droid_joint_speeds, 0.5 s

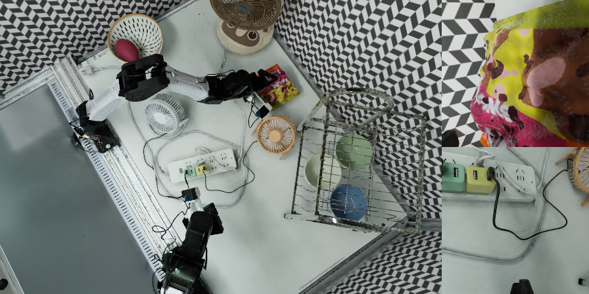R joints 37 44 39 -44 1 -39, 194 -163 161, 52 37 -77, 85 -34 41, 0. L joints -22 139 87 25 -10 86, 598 97 47, 88 -17 -44, -43 8 -90, 86. Camera 214 -183 1089, 11 17 -98, 84 -54 0

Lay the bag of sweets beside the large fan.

[0.00, 0.00, 0.00, 0.00, 0.00, 0.00, 1.00, 0.01, 0.00, 0.00, -0.01, 0.01, -0.01, 0.07]
